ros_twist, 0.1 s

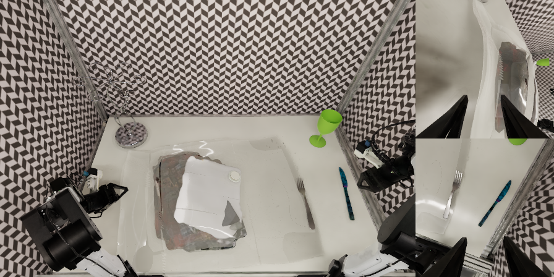R 279 -454 173, 22 10 -97, 43 -90 0, 62. L 291 389 67, 58 -52 -63, 12 -71 70, 54. Camera -109 67 878, 63 0 -78, 0 -100 0

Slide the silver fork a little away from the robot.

right_twist: {linear: {x: 0.000, y: 0.000, z: 0.000}, angular: {x: 0.00, y: 0.00, z: 0.00}}
right_gripper: {position: 0.061}
left_twist: {linear: {x: 0.005, y: -0.045, z: -0.043}, angular: {x: -0.03, y: -0.04, z: -0.01}}
left_gripper: {position: 0.054}
